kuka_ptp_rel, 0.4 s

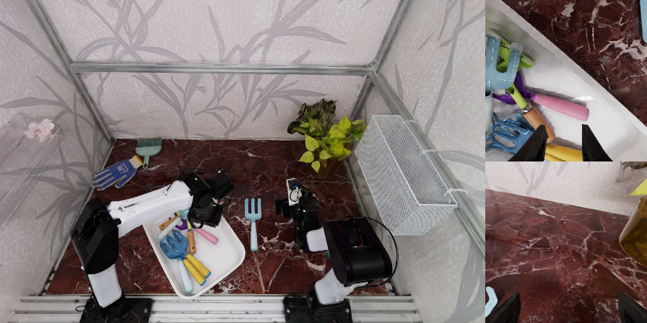R joints 7 91 19 51 -2 -8, 377 -252 82, 92 16 -36, 21 -97 11, 94. L joints -49 106 85 -64 -7 -34, 256 42 103, 15 0 -99, -25 -97 -4, 35. Camera -135 -66 884, 64 -1 -77, 0 -100 1

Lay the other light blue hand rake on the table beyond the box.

L: PTP_REL {A1 16.44, A2 -12.66, A3 -13.71, A4 1.61, A5 4.24, A6 30.00}
L: GRIP(36.2)
